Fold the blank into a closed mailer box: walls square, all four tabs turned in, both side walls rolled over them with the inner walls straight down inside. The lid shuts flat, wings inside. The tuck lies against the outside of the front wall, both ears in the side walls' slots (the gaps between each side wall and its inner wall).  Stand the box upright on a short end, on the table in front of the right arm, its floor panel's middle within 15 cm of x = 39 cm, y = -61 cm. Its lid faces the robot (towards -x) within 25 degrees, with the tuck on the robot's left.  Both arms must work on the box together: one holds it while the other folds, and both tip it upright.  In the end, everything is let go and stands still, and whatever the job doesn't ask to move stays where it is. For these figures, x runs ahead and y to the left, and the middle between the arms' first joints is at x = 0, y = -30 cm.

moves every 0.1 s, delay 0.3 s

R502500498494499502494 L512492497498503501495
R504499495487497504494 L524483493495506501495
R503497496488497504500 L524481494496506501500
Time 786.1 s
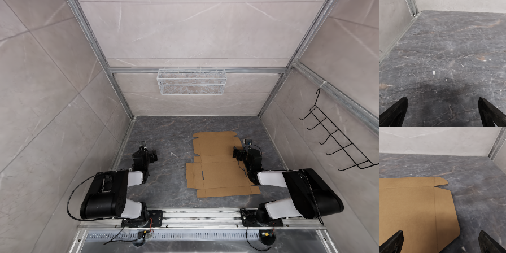C549 R588678363508541591600495494092 L427684357480551584598506520092

R502498495487497504493 L527486493494507502491
R500508491483496505493 L530499490491507503491
R502512489480496505500 L538505487488509504495
R502507490481496506494 L539501487490509504491
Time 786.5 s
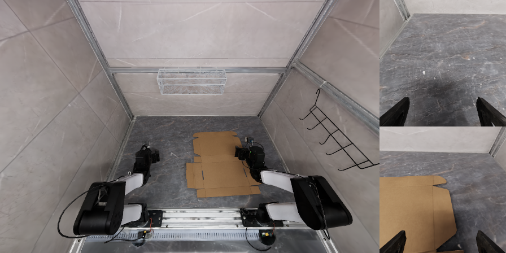C549 R589676363506547588600497495084 L434679356486552584599507512085

R501505489481496506494 L537497489491508504491
R500506488481495506500 L536496489491507504495
R500506487481495506493 L536497488491507504491
R500506486481494505493 L536496488491507504491
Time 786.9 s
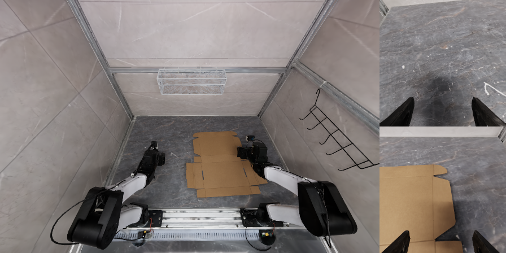C549 R591677362502561579600501497075 L447681352495560580599510498072

R500506486481494505500 L535497488491507504495
R500507486480494505493 L535497488491507504491
R500509485479494505493 L536498488491508504491
R500509485479494506500 L536501487490508505495
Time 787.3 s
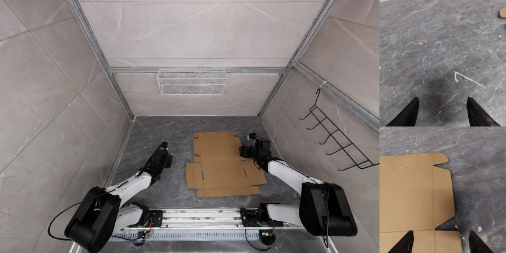C549 R592677360496572569600506499067 L462681348504567574598512484061

R500509484479494506494 L536502487490508505491
R500508483479494506494 L536501488490508505491
R499507483480494506500 L536501488490508505495
R499506482480494506493 L537500488490508505491
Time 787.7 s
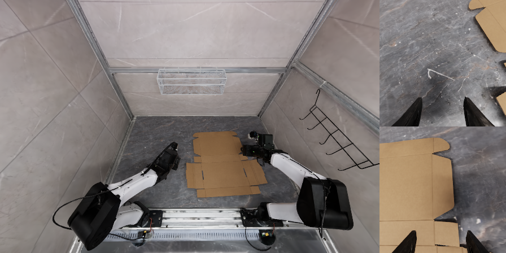C549 R594678358491582556599511501059 L476680344511573567595513471051

R499506482480494506493 L538501486490509505491
R499505482480494507500 L538501486490509504495
R499505481479494507493 L538502485490510504491
R499504480479494507493 L540502484489510504491
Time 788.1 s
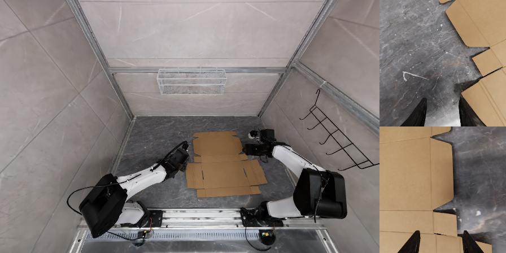C549 R595678356485590541599515502050 L489680341515579559590513459038

R498504480479494507500 L540502484489510504495
R497503481484495506500 L541502484489511504491
R495503483488496505500 L540502483489511504491
R495502485492497504500 L539502483488511504495
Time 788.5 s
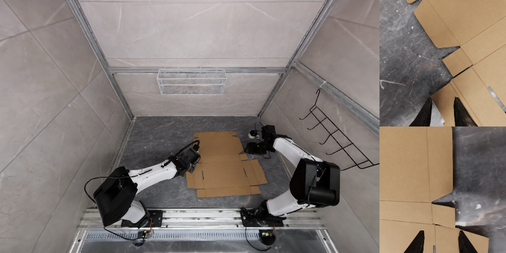C549 R596679355480595525598520503042 L503680337519584550584512448027

R495501489494497503500 L540502482488512505491
R496500492496498503500 L539503481488512505491
R496500494497498503500 L536504481489512505500
R497500495497499502500 L523505484491509505500
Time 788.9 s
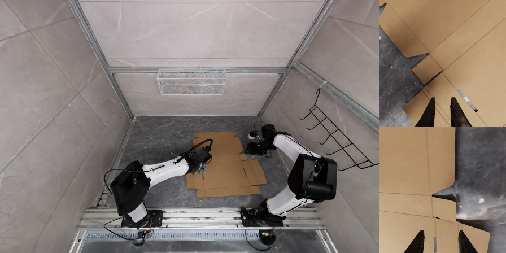C549 R596680352477596517597522503042 L517679334523589540577509437016

R498500497 L518505486492508505492
L515504488493507505492
L517503489493507504500
L515502489494507504500
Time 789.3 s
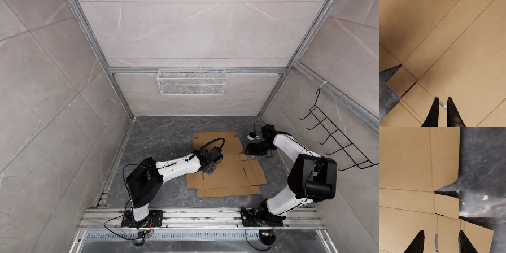C549 R596680351475596514597524504042 L529680330525592530571504429005

L512503490495506504500
L509503491495505504500
L508503492496505504500
L507503492496505503500
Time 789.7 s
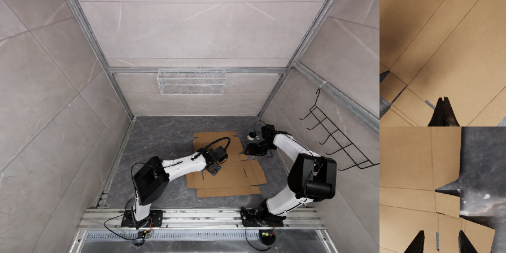C549 R595680351475596513597525504042 L535680329525594525567502426000

L507503492496505503500
L507503493496505503500
L505503494497504503500
L503503495497503503500
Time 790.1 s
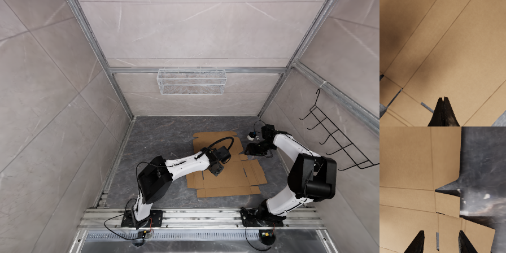C549 R595680351475596513597525504042 L538680328524594522565501424000

L500503495498502503500
L501502496498502502500
L500502496498502502500
L500502496498502502500
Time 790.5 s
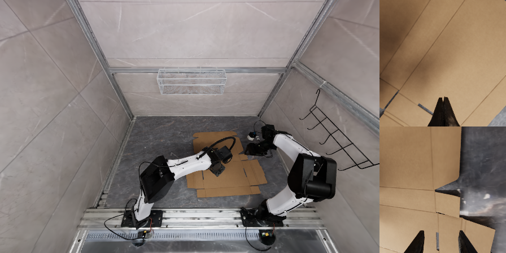C549 R595680351475596513597525504042 L539680327524595520563500423000

L500502497
L500502497
L500501498
hold
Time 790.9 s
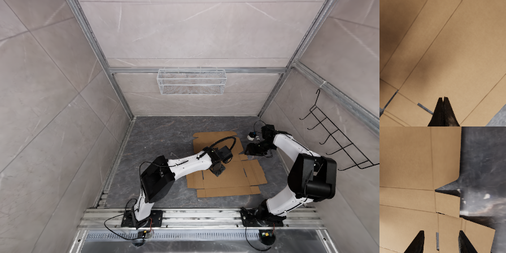C549 R595680351475596513597525504042 L539680327523595519563500422000

hold
hold
hold
hold
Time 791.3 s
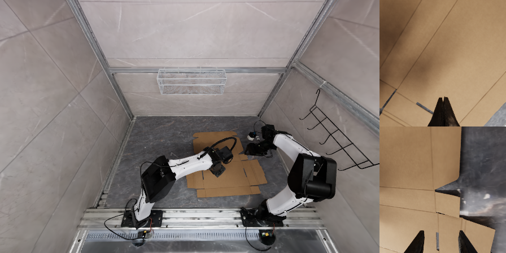C549 R595680351475596513597525504042 L539681326522596518562500421000

R502503502 L503513503
R503507503 L506526505
R503509505 L509535506
R504510505 L508537506
R504508505 L505531505
R504507505 L503525503
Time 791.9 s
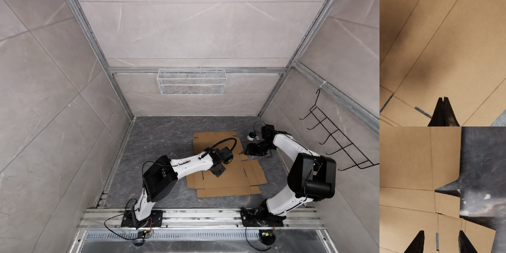C549 R595681351475596512597525504042 L541684327522596518562500421000

R504507505 L501520503
R504507505501501500500 L499519502
R503506504 L498515501
R502503503 L497515501
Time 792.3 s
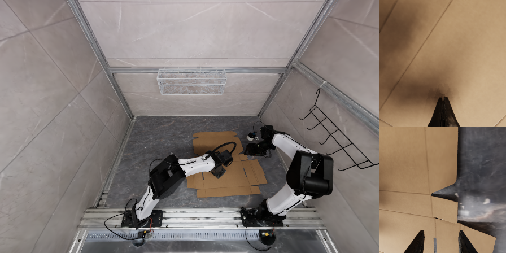C549 R596683352475596512597525503042 L543693328522596518562500421000

R502503501 L497515500
R501503499 L496518499
R501503499 L494521499
R501503498 L493524498
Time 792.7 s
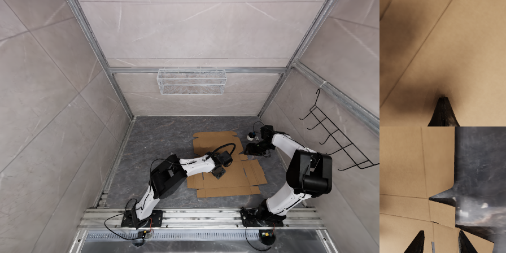C549 R597684353475596513597525503042 L544695328524595518562500421000

R501503498 L492525497499500503500
R500503498 L490525497498500504500
R499503498 L489525496498500504500
R499502498 L488525495498499505500
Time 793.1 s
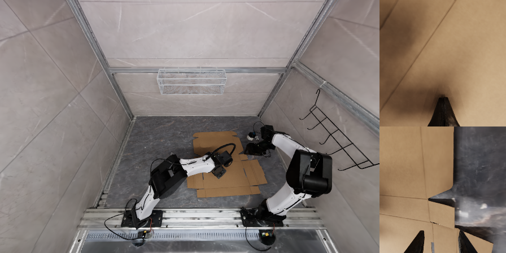C549 R597684354475596514597525503042 L545695329526595520562500421000

R499502498 L488525495498499505500
R499501498 L488525495497499505500
R499501498 L488525495497499505500
L488525494497499505500
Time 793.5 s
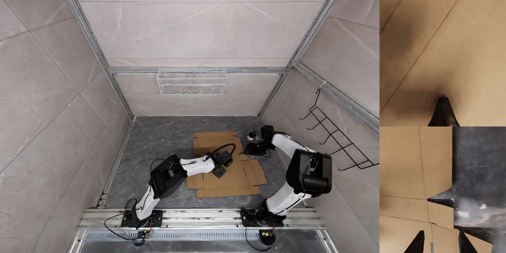C549 R597684354475596514597525503042 L545695329527594520561499421000

L487525495497499505500
L487525495497499505500
L487525495497499505500
R500511501 L487525495497499505500
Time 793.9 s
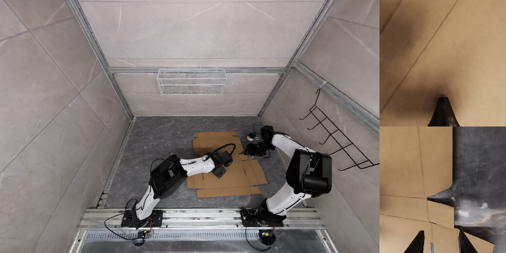C549 R597685353475596513597525502042 L545695329527594520561499421000

R500523501 L487525495497499505500
R500525500 L487525495497499505500
R501521502 L487525495497499505500
R501511506 L487525495497499505500
R502506507503500500500 L487525495497499506500
R499504505 L487525495497499506500
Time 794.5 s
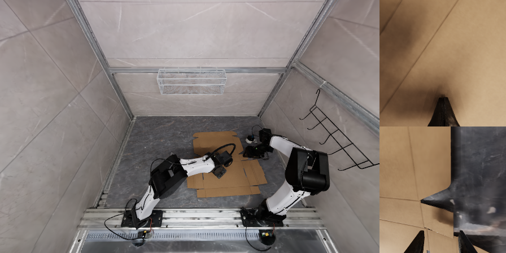C549 R597691351475596511597525502042 L546695329527594521561499421000

R496503502 L487525494497499506500
R491501501 L487525494497499505500
R487500500 L487525494497499505500
R486496500 L487525494497499506500
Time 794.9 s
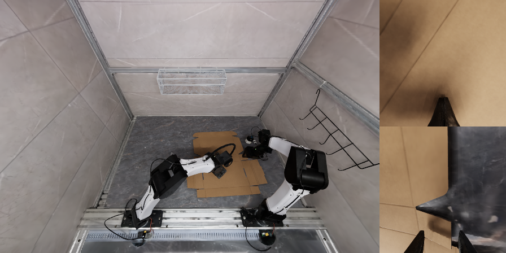C549 R597693353475596513597525502042 L546695329527594521561499421000

R487491501 L487525494497499506500
R490487502501501499500 L487525495497499506500
R490484503502501498500 L487525494497499506500
R488479504503500496495 L487525494497499506500
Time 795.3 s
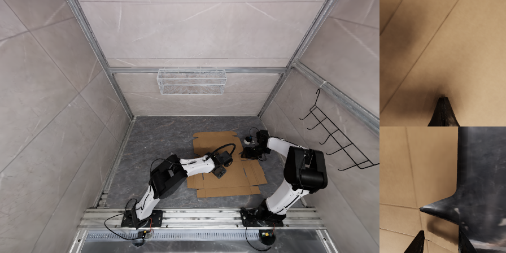C549 R595694352475596512597525502042 L546695329527594521561499421000

R485474503503499495495 L487525494497499506500
R481472503503499495495 L487525494497499505500
R478473503502499496500 L487525494497499505500
R480478502502501493500 L487525494497499505500
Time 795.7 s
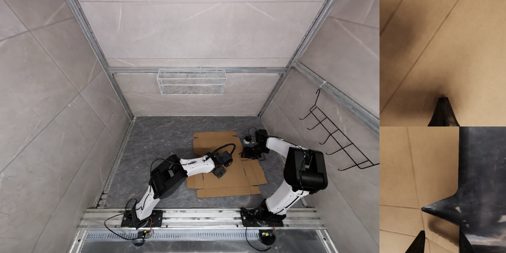C549 R594693352479597512598521501039 L546695329527594521561499421000

R483480503502502490500 L487525494497499506500
R488484503503503490500 L487525494497499506500
R494485504503503490500 L487525494497499506500
R508488505504504492500 L487525494497499506500
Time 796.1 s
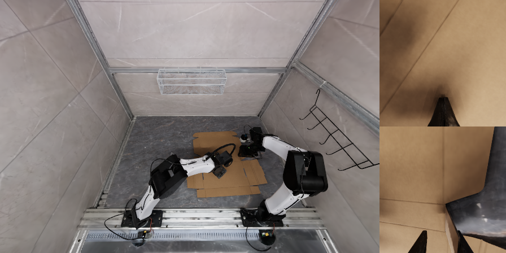C549 R587689352482598512598518505035 L546695329528594521561499421000

R516489506504503494500 L487525494497499506500
R516489507504502496500 L487525494497499506500
R513493506504502497495 L487525494497499506500
R509496506504500497495 L487525494497499506500
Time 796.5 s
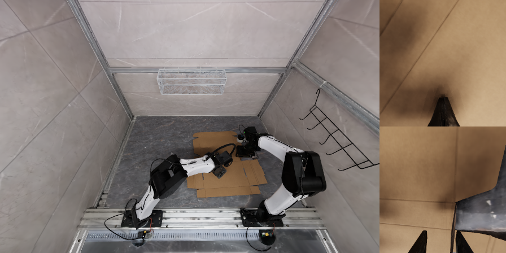C549 R584688351488599511599511504035 L546695329528594521561499421000

R505499505504499497500 L487525494497499506500
R505502503503499498500 L487525494497499506500
R505504503503500498500 L487525494497499506500
R505504504503500498500 L487525494497499506500
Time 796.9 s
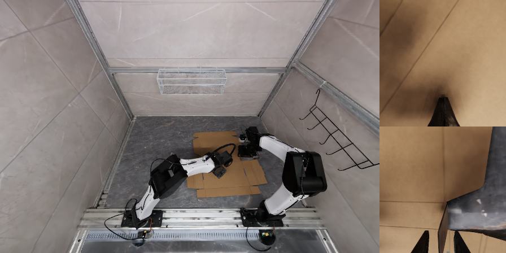C549 R587689352490599512599510502031 L546695329528594521561499421000

R504503505503500493483 L487525494497499506500
R505501504502499488483 L487525494497499506500
R505500504502500488477 L487525494497499506500
R503499503501500491486 L487525494497499506500
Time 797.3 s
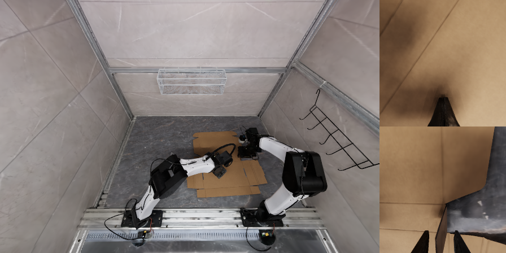C549 R587690352490599512599510502027 L546695329528594521561499421000

R502499503501501495500 L487525494497499506500
R501499503501502498500 L487525493496499506500
R501499503 L487525493496500506500
R500499502 L487525494497499506500
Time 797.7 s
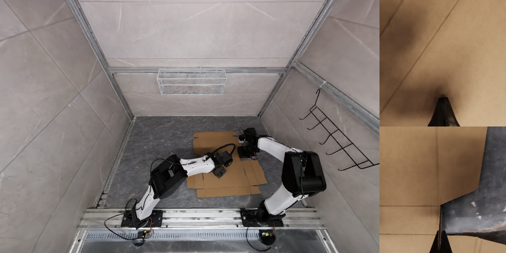C549 R588691352498599513600501504001 L546695329528594521561499421000

R500499502 L486525494497499506500
R500499502 L486525494497499506500
R500499502 L486525494497499506500
R501499502 L486525494497499506500
R501499502 L487525493497499506500
R500499502 L486525493496499506500
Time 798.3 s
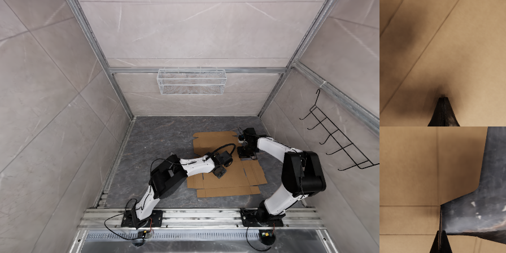C549 R588691352500599513600500505001 L546695329528594521561499421000

R500499502 L486525493496499506500
R500499502 L486525493496499506500
R500499502 L486524493497499506500
R500499502 L486524493497499506500
R500499502 L486524493496499506500
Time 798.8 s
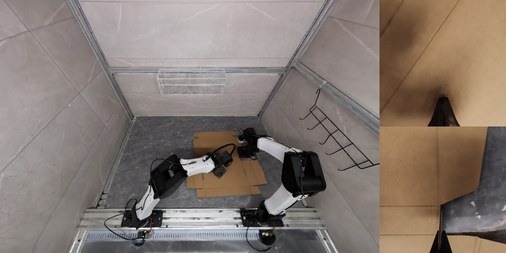C549 R588691352500599513600499504001 L546695330528594521562500421000

R500499502 L486525493496499506500
R500499502 L486525493496500506500
R500499502 L486524493496500506500
R500499502 L486524492496500506500
R500499502 L486524492496500506500
R499499502 L485525492496500506500
R499499502 L485525492496500506500
R499499502 L485524492496500506500
R499499502 L485524492496500507500
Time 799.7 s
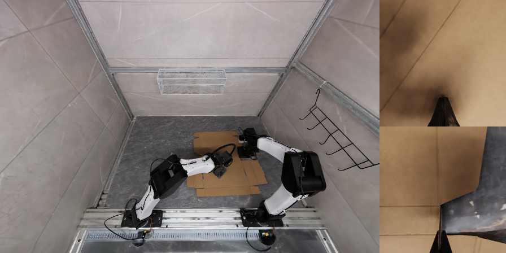C549 R589691352501599513600499503001 L546695330528593522562500421000

R499499502 L485524492496500507500
R499499502 L485524492496500506500
R499499502 L485524492496500507500
R499499502 L485509492496500507500
R499499502 L485494492496500507500
R500499502 L486480492496500506500
L488478493496500505500
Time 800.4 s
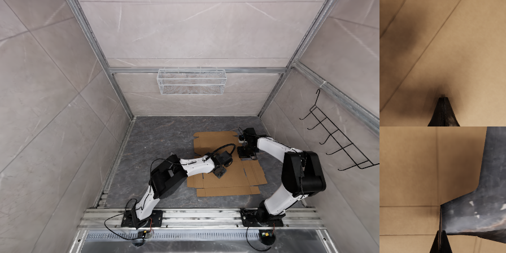C549 R589691352501599513600499503001 L546695330528593522562500421000

R497499498500496498500 L489465493498501504514
R494500493498495497500 L490451494501503502506
R494500492498496497500 L493448495502504500500
R486500490498497497500 L484453488504509501500
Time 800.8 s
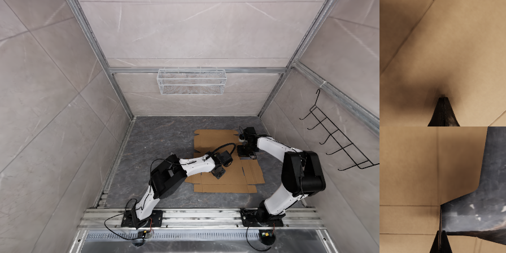C549 R588690354499599516600501498001 L542694328521596518561501421002

R480500489498499497500 L475463481505514503507
R481501489498499497500 L473474480505515504507
R479500488498501497500 L467482478506517506512
R478500487498502497500 L466485479507518507508
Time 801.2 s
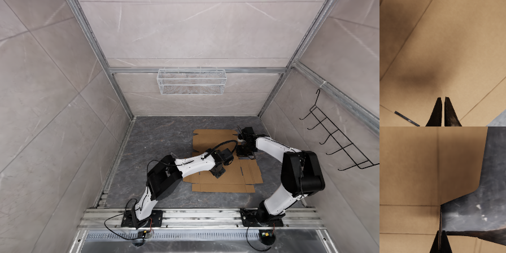C549 R584690354499599516600502498001 L539686325519597516557503418004

R481501487498502496500 L470484483507516506500
R479500487498502496500 L471481483508517505508
R479501487498503496500 L469481482509518505508
R483500488498502496500 L470484484508516505500
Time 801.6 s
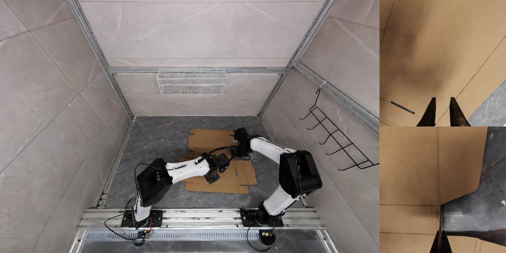C549 R576690353498599516600503495001 L529685317513598514542507410017

R483501488497502495500 L470484484508517505508
R483502488497502495500 L468484483509518506508
R487503488496502494500 L470487485508516506500
R490504487496501494500 L469486483508517506507
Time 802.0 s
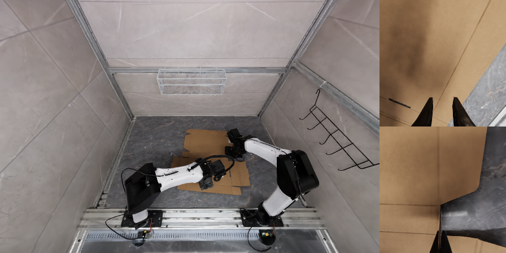C549 R567689351498599517599504491001 L521684310509598515525513404026

R494503487496501494500 L467487483508518507507
R499504487496500494500 L469488485507515506500
R503504487496498494500 L472498487507514505500
R506504488496497493500 L476509491506512504500
